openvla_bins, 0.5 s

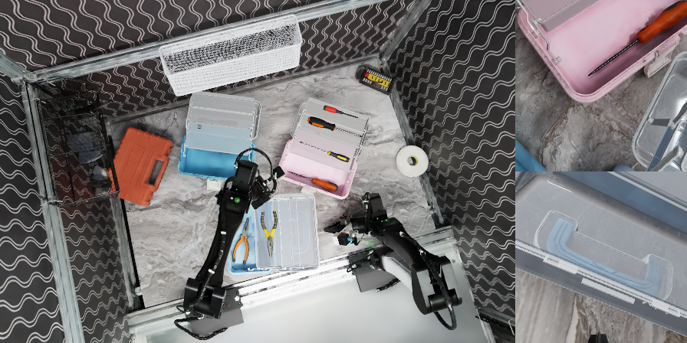R 251 206 1182, -88 19 44, -28 -95 -16, 0. L 26 50 1094, 46 -11 88, 54 82 -18, 16. Camera 1246, 0 -17 -98

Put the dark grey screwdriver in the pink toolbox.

128 128 128 128 128 128 0 100 168 127 83 127 72 40
